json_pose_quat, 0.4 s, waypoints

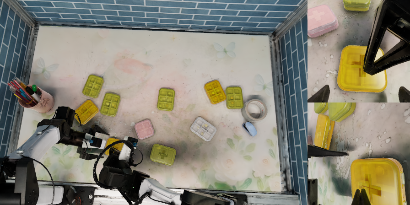R 181 142 36, 58 49 -65, -17 -71 -69, 1. L 200 180 36, -15 -78 -61, -99 16 4, 87. Camera 174 -27 948, 23 1 -97, 5 -100 0
{"right": {"position": [0.181, 0.142, 0.036], "rotation": [0.330, -0.888, 0.193, -0.255], "gripper": 0.001}, "left": {"position": [0.200, 0.180, 0.036], "rotation": [0.349, 0.586, -0.679, 0.272], "gripper": 0.087}}

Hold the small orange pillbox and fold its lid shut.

{"right": {"position": [0.180, 0.137, 0.030], "rotation": [0.325, -0.889, 0.193, -0.256], "gripper": 0.002}, "left": {"position": [0.202, 0.186, 0.056], "rotation": [0.345, 0.575, -0.687, 0.280], "gripper": 0.088}}
